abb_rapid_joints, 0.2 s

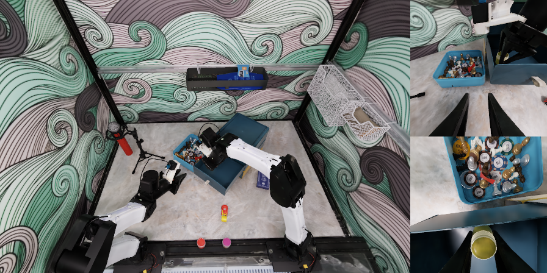R joints 41 119 101 -55 0 0, 351 12 107, 23 21 -95, 67 -74 1, 33. L joints -16 70 14 34 22 8, 299 148 119, 72 -60 -34, -64 -77 0, 32. Camera -130 38 871, 65 0 -76, -2 -100 -1
T_ROB_R: MoveAbsJ [41.4,118.5,100.9,-54.8,-0.1,-0.4], vmax, fine, tool0;
T_ROB_R: g_MoveTo 33.0;
T_ROB_L: MoveAbsJ [-16.4,70.2,14.4,34.0,21.8,8.1], vmax, fine, tool0;
T_ROB_L: g_MoveTo 31.8;

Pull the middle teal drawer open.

T_ROB_R: MoveAbsJ [41.7,118.5,100.0,-52.2,0.0,-0.1], vmax, fine, tool0;
T_ROB_R: g_MoveTo 0.0;
